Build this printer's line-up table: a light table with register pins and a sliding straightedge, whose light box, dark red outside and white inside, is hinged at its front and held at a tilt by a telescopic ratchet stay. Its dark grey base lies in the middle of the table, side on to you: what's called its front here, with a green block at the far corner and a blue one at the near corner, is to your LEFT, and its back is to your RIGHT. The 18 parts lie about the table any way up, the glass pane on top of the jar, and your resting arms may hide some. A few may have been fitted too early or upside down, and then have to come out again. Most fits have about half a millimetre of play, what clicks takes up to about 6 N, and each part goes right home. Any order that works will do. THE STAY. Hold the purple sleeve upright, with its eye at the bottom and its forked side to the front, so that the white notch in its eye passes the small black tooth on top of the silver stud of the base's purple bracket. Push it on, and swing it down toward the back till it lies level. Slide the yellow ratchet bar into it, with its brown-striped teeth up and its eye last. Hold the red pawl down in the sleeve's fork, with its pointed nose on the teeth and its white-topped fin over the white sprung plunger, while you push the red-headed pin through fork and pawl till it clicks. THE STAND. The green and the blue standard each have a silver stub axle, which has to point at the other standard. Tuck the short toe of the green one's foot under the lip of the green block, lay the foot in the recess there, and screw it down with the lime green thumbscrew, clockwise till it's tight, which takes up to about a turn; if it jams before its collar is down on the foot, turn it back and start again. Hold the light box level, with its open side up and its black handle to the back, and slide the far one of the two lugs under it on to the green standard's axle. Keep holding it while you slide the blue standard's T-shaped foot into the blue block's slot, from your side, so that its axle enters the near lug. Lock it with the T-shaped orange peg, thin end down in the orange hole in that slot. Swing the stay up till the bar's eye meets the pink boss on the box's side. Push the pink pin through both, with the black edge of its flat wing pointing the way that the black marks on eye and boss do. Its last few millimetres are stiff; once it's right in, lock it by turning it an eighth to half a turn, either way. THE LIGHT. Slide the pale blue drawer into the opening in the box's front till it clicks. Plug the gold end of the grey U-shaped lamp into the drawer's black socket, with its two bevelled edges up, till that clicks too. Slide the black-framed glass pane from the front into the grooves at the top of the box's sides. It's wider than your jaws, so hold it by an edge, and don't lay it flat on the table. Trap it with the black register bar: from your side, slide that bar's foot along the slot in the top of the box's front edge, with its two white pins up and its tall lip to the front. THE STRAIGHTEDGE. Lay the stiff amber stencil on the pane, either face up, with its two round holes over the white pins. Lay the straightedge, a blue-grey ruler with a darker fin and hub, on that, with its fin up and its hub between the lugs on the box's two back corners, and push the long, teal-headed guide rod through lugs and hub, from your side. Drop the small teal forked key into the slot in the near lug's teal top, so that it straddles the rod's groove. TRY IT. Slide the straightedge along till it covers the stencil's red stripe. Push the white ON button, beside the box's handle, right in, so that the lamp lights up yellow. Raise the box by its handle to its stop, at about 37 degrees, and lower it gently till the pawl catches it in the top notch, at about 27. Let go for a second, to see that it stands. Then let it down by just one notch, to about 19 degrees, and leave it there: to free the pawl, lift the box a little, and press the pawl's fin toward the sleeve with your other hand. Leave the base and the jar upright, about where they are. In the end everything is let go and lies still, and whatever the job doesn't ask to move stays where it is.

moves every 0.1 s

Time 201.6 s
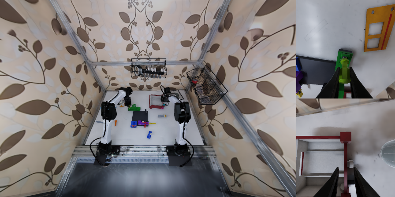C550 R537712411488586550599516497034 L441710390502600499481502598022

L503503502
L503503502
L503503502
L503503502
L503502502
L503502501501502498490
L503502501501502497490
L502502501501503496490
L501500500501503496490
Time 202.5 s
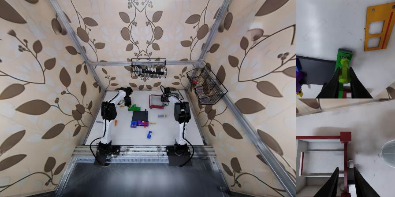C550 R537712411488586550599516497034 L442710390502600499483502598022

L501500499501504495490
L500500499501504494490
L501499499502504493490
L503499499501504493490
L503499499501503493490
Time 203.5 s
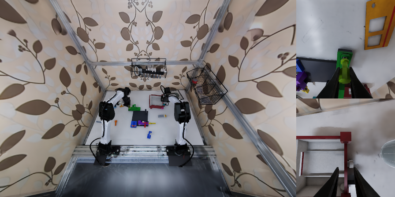C550 R537712411488586550599516497034 L441710390511599500488501599022

L505499498500501492490
L506500498500501492490
L507500498500501493490
L507499498500502494490
L507499498500502494490
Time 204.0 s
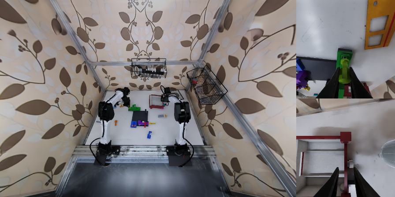C550 R537712411488586550599516497034 L441710390514599500488502599022

L506499498500502495490
L506500498500501495490
L506499498500501495490
L506499498500501496490
L505500498500501496490
L505499498500501495490
L504499498500501495490
L503498498500501495490
L503498499500501495490
L502497499500502495490
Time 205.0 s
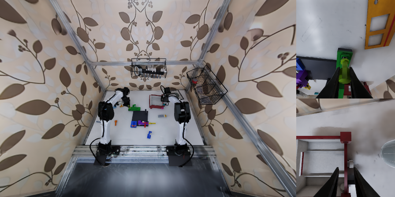C550 R537712411488586550599516497034 L441710390516599500488502599022

L502497499501502495490
L500496500501501496490
L498492501502501497490
L499490502502501498490
L500491501502501498490
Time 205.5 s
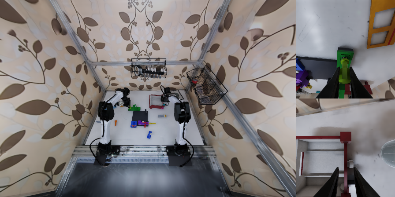C550 R537712411488586550599516497034 L442712390518598499490503599022

L501491501502500498490
L501491501502500498490
L501491502502500498490
L501491502502500498490
L502491502502500498490
L503491502502500498490
L503491502502500498490
L503491502502500498490
L502491502502500498490
L502491502502500498490
L503491502502500498490
L502491502502500498490
L502491502502500498490
L502491502502500498490
L502492502
L502492501
L502493501
L502494501
L502494501
L502495501
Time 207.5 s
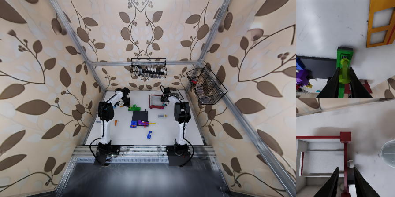C550 R537712411488586550599516497034 L442711390518598500490502599022

L502495501
L502496500
L502498501
L502499500
L502501500
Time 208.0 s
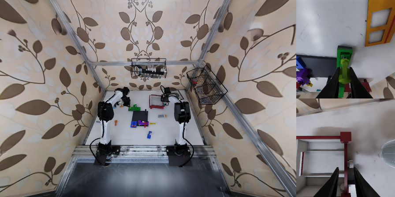C550 R537712411488586550599516497034 L442709390519598500490502599022

L502501499
L501501499
L501502499
L501502499
L501502499
L501502499
L501502499
L501503499
L501504499
L501505499500500499490
L501506499
L501505499
L501503500
L501503499
